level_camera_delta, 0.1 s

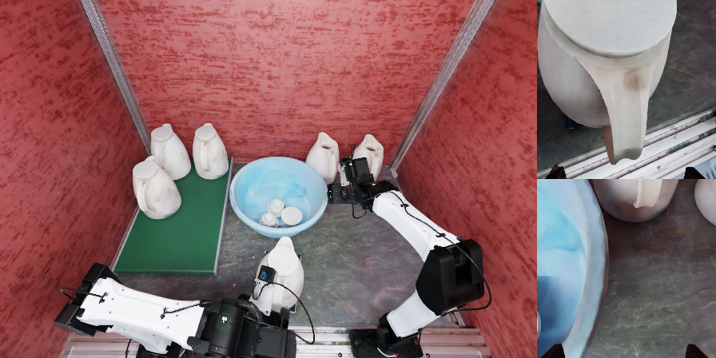R 272 681 553, -4 78 62, 100 -1 7, 67. L 27 661 176, 37 74 56, 92 -19 -35, 68. Camera 867, 2 74 67, 100 -3 0

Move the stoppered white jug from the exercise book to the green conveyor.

R493494522504493503501 L500499500500500500501
